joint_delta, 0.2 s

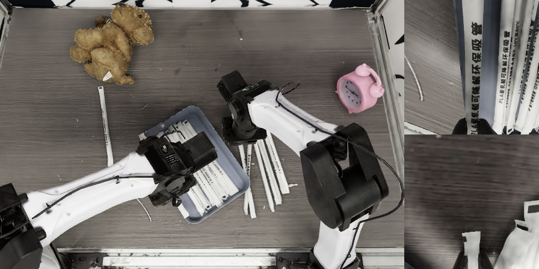R joints 29 116 78 -52 -1 23, 318 -132 13, -3 0 -100, 10 -100 0, 8. L joints -55 104 74 -60 0 -86, 175 42 70, -2 3 -100, 51 -86 -4, 8. Camera 52 -29 843, 32 0 -95, 0 -100 0

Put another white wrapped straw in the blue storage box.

R490488496494502486498 L486565545531502456499
